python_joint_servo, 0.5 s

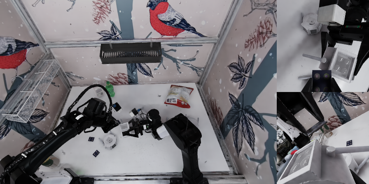R joints 31 116 45 68 -74 32, 256 34 145, -26 97 -1, 78 20 -59, 78. L joints -32 76 67 -45 15 15, 269 86 210, 34 -51 -79, -80 -60 5, 27. Camera -97 -62 895, 65 2 -76, 0 -100 -3
right.servo_j([0.547, 2.028, 0.781, 1.191, -1.290, 0.567])
right.gripper.move(0.078)
left.servo_j([-0.554, 1.327, 1.171, -0.793, 0.263, 0.266])
left.gripper.move(0.027)

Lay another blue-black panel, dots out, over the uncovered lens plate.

right.gripper.move(0.066)
left.servo_j([-0.600, 1.379, 1.286, -0.831, 0.382, 0.439])
left.gripper.move(0.022)
